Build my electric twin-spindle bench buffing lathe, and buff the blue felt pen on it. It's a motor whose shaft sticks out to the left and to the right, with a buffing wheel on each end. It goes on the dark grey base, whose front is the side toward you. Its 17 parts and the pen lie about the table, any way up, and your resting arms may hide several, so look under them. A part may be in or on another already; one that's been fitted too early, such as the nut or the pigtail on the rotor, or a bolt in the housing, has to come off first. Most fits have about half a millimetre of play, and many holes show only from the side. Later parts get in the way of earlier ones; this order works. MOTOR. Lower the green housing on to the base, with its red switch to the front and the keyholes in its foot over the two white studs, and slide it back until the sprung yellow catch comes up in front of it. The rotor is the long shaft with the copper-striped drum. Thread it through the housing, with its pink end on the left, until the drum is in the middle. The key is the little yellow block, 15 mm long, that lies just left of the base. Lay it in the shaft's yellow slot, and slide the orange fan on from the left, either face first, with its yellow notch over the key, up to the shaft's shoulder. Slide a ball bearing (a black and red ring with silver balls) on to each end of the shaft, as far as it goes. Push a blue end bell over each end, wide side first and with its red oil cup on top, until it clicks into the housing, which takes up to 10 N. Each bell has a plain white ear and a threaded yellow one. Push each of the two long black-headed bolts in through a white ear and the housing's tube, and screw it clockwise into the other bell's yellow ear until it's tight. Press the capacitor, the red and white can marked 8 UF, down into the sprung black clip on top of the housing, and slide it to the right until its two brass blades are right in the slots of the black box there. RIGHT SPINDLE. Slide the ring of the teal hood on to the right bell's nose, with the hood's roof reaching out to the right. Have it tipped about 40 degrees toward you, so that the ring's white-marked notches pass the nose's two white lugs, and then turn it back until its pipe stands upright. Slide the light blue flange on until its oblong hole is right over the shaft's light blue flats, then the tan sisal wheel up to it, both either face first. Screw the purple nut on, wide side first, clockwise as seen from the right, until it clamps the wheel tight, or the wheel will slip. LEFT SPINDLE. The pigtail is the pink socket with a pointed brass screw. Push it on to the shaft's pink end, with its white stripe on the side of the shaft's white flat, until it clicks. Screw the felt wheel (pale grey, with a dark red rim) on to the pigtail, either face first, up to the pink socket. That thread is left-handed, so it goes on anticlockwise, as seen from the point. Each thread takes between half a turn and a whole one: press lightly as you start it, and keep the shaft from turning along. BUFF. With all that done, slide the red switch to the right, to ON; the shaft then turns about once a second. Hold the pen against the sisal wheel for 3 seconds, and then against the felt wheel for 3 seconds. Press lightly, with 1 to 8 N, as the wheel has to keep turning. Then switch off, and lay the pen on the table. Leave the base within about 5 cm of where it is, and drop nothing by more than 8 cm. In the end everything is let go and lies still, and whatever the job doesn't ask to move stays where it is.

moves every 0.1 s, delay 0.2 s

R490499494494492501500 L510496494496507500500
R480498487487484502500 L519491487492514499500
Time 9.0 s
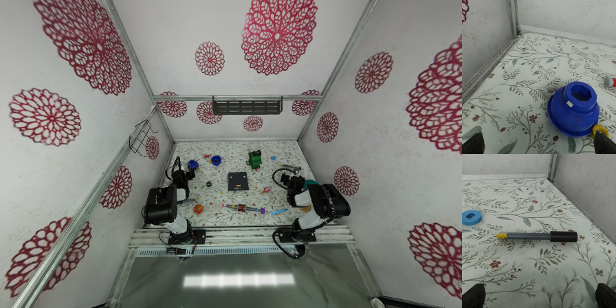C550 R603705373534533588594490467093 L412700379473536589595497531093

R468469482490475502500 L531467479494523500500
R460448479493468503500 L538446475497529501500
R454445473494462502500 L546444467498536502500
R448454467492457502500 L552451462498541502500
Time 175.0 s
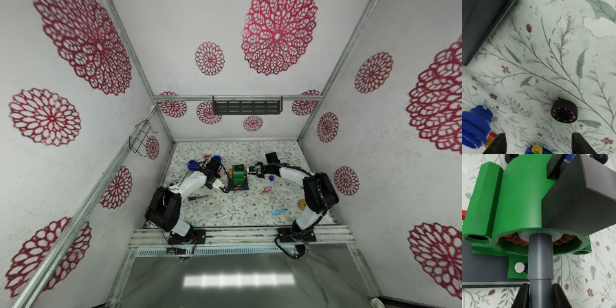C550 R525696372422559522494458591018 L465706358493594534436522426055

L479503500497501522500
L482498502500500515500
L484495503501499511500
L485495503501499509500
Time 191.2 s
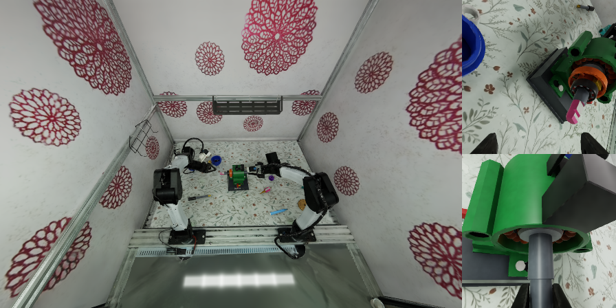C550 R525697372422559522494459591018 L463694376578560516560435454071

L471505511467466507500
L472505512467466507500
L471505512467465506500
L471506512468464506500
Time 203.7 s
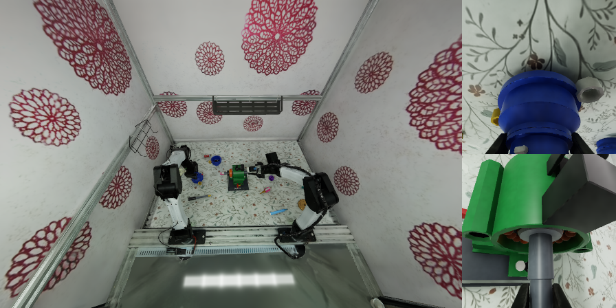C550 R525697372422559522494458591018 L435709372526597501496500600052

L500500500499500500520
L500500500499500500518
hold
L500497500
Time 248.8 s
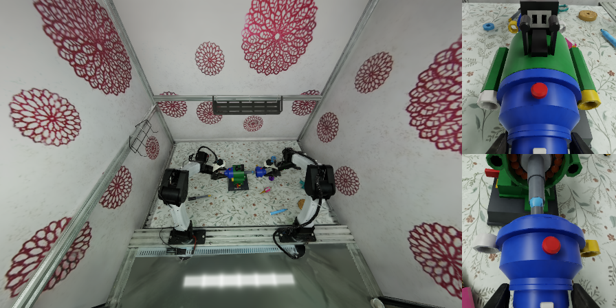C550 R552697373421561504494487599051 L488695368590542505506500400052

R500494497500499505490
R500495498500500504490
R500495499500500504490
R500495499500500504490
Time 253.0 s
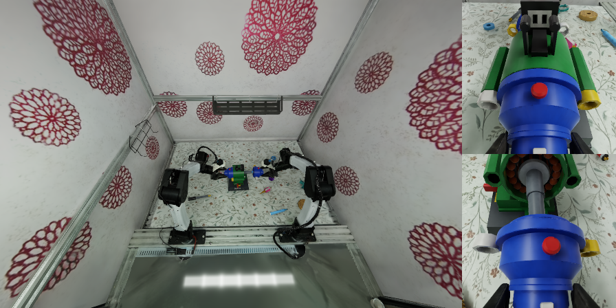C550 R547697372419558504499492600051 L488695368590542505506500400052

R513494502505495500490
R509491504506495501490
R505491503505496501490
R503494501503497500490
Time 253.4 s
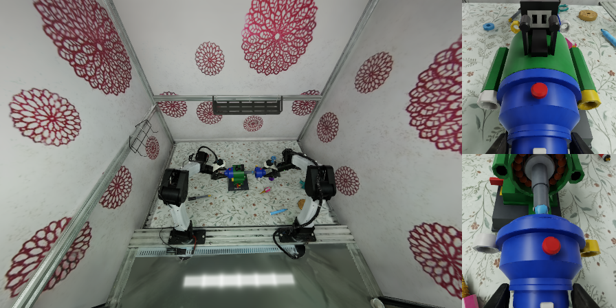C550 R551697372419558503496488599051 L488695368590542505506500400052

R502497500
R501497502
R501498503
R501498503
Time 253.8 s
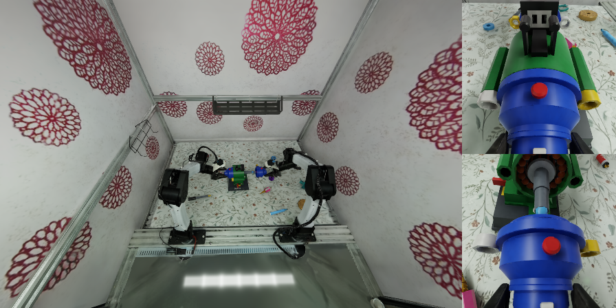C550 R551696372418557503494486599051 L488695368590542505506500400052

R501499502
hold
hold
hold
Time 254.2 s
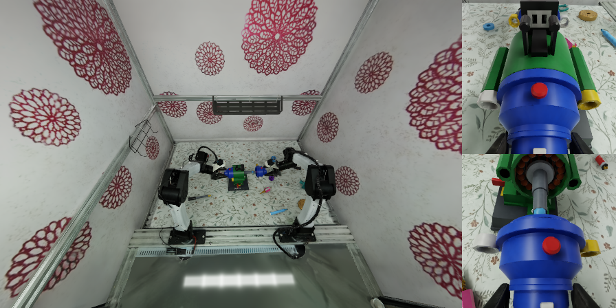C550 R551695372418557503493486599051 L488695368590542505506500400052

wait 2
R494500501499501500490
R486501502
R480501501
R476501500
R475501498
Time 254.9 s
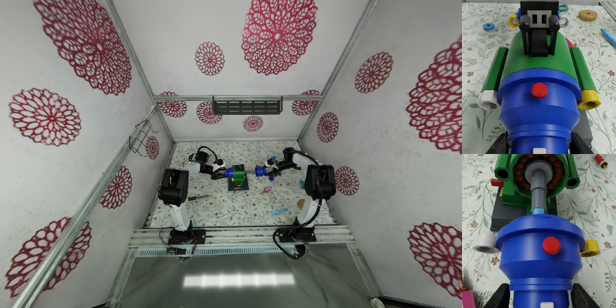C550 R550695373418557503494487599051 L488695368590542505506500400052

R478500497
R481498498
R483496498503500499490
R488494498504500499490
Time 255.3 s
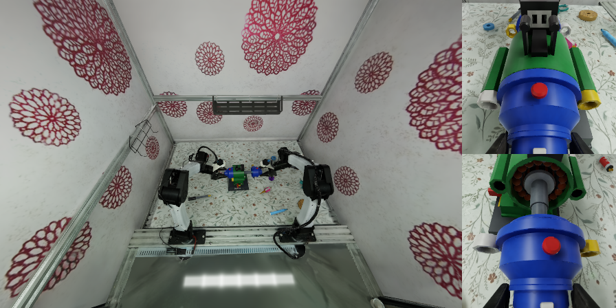C550 R543697372418557500493490599051 L488695368590542505506500400052

R493494498504500499490
R496495498503501499490
R498495498503501499490
R498495498504500499490
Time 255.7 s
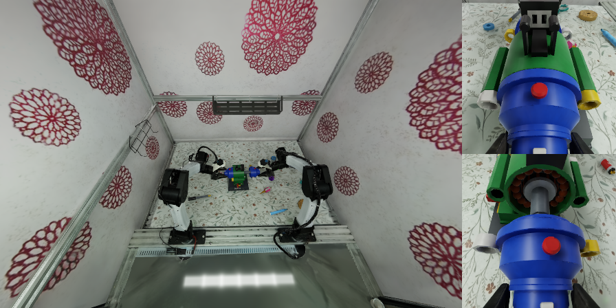C550 R540697372418557500493490599051 L488695368590542505506500400052

R498495498504500499490
R498495499503500499490
R498497500
hold
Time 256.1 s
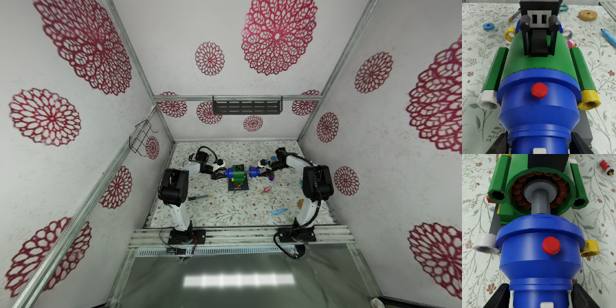C550 R540696372417556502494488599051 L488695368590542505506500400052

hold
hold
hold
hold
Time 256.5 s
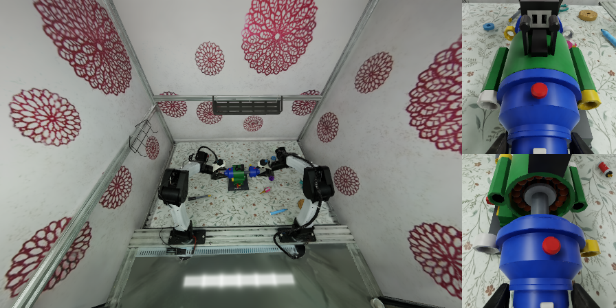C550 R540695372418557502494487599051 L488695368590542505506500400052

hold
R496499500
R492498501
R488498501
R486498501
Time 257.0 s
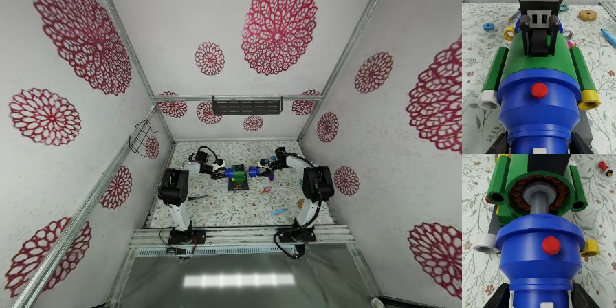C550 R539696372418557502494487599051 L488695368590542505506500400052

R486498501
R487498501
R487497501
R487497501501500502490
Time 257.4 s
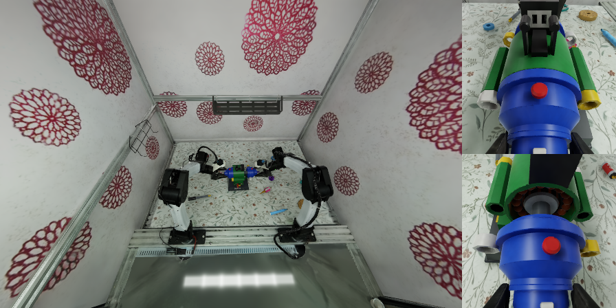C550 R534696371418558501493488599051 L488695368590542505506500400052

R491498501
R495498502
R498498502
R499498502
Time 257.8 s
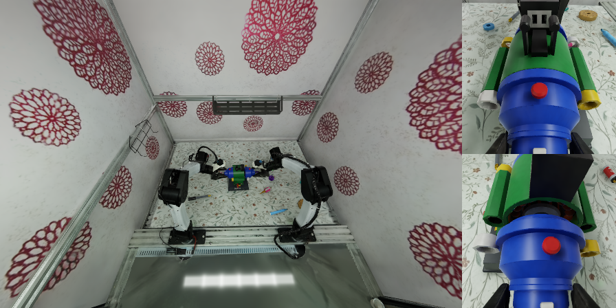C550 R531696371418557502493488599051 L488695368590542505506500400052

R499498502
R499498501
R499498501
R499498501
R499498501
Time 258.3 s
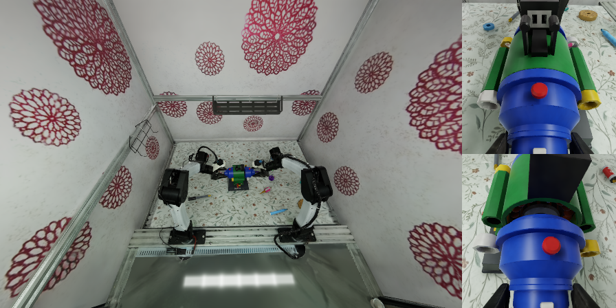C550 R531696371418557502493487599051 L488695368590542505506500400052

R499498501
R499498500
R499498500
hold
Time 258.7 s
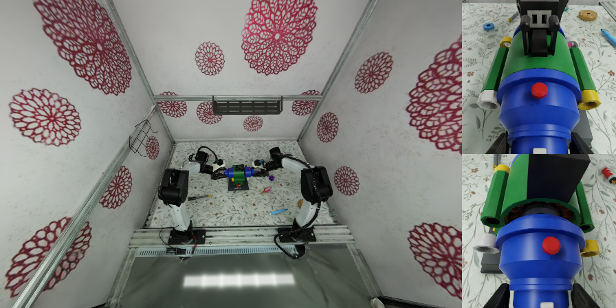C550 R531695371418557502494487599051 L488695368590542505506500400052

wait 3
R496498501
R493499501500501500490
R490499501
R489499500
R490500500
R491501500
R490500500
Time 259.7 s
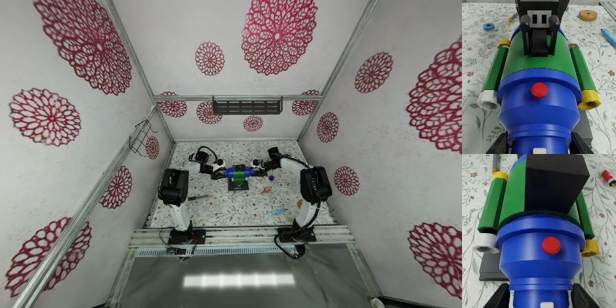C550 R528695371418557502494488599051 L488695368590542505506500400052

R488499500502499499490
R488499500503499499490
R489499501503498500490
R489499501504498500490
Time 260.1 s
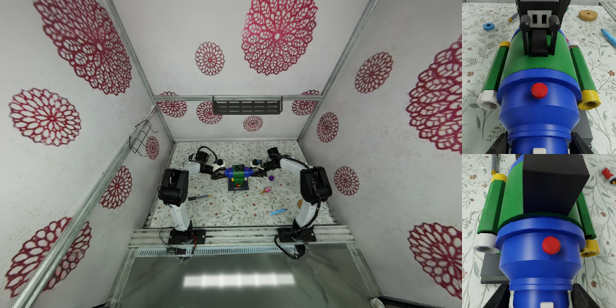C550 R528695371418557502496490599051 L488695369590542505506500400052

R489500501504498500490
R490500501504498500490
R490499501504498500490
R493499501503498500490
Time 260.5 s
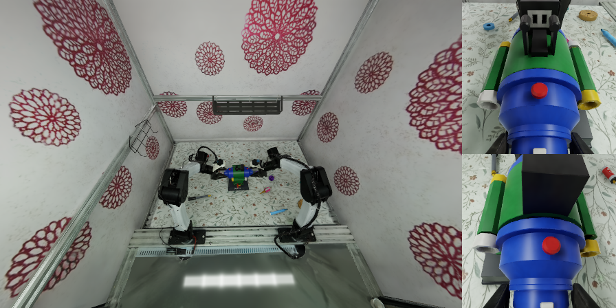C550 R527695371418557502495490599051 L488695369590542505506500400052

R493500502503498500490
R493499502503498500490
R493499502503498500490
R493499502503498500490
R493499502503498500490
R493499502503498500490
R493499502503498500490
R493500502503498500490
R493499502503498500490
R493499502504498500490
R493499502504497499490
R492499502504496499490
R492499502505495498490
R492499502504495498490
R492499502504495499490
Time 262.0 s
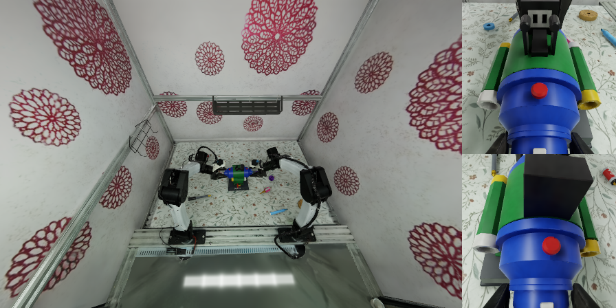C550 R527695371418558502494489599051 L488695369590542505506500400052

R492499502503496499490
R492500501502496500490
R492500501502496500490
R492500501502496500490
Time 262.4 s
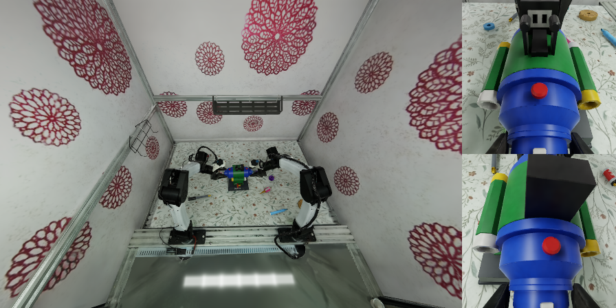C550 R527695371419559502493487599051 L488695369590542505506500400052

R492500501502496501490
R492500501502496501490
R492500501502496501490
R492500501502496501490
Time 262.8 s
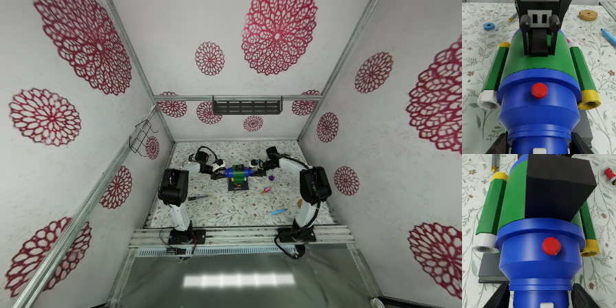C550 R527695371420560502493487599051 L488695369590542505506500400052

R492500501502496501490
R492500501502497501490
R492500501502497502490
R492500501502497502490
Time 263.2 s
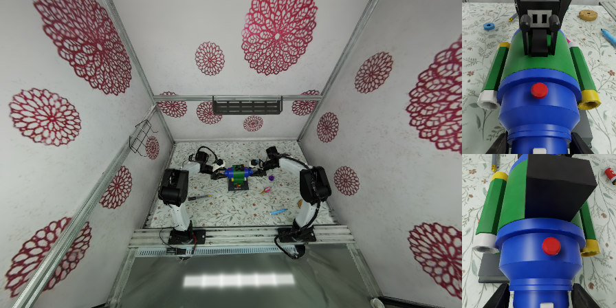C550 R527695371420560502493487599051 L488695368590542505506500400052

R492500501502497502490
R492500501502497502490
R492500501502497502490
R493500501501498502490
R493500501501499503490
R493500500501499503490
R493500500501498503490
R496500500501498503490
R499500500501498503490
R501500500501498503490
R504501500501499503490
R504500500501498503490
R503500500501498503490
R503500500501499503490
R503500500501499503490
R503500500501499503490
R503500500501499503490
R503500500
R503500500
R502500500
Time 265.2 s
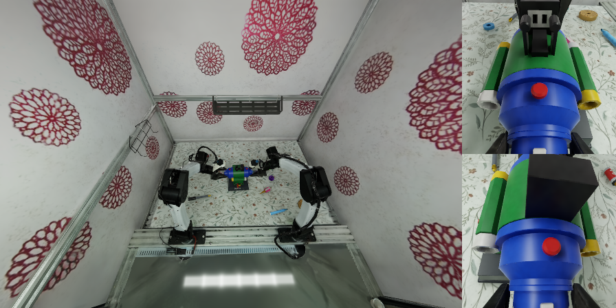C550 R527695371419559502492486599051 L488695368590542505506500400052

hold
hold
hold
hold
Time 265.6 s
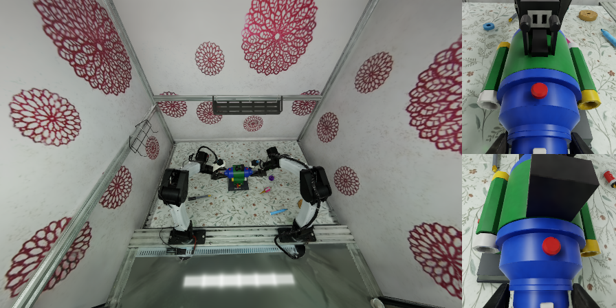C550 R527695371419558502492485598051 L488695368590542505506500400052

R500500499498500500516
R500500500497501500516
R500501496497500500514
R503507496497502495500
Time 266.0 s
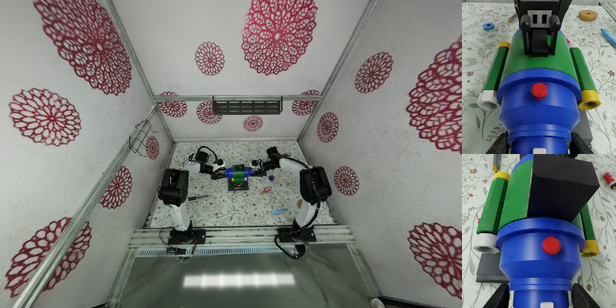C550 R526694370416555500490484598065 L488695368590542505506500400052

R517504498498502492500
R530500500499503490500
R546500503498505485500
R557500506497507481500
